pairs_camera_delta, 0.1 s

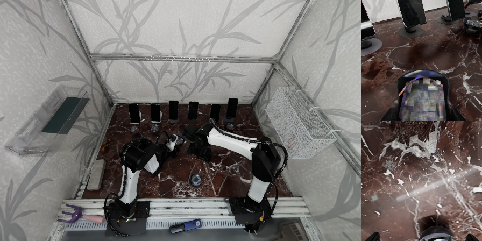R 99 209 820, -2 64 77, 91 33 -25, 84. L -26 144 937, 52 -43 74, 84 44 -32, 57. Camera 854, 3 -63 -78

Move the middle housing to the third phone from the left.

R: position x=-5 y=+32 z=-18 rotation rx=+2.0 ry=-3.3 rz=-2.5 | L: position x=-32 y=-11 z=+16 rotation rx=-1.3 ry=-3.6 rz=-3.6 grip=-5
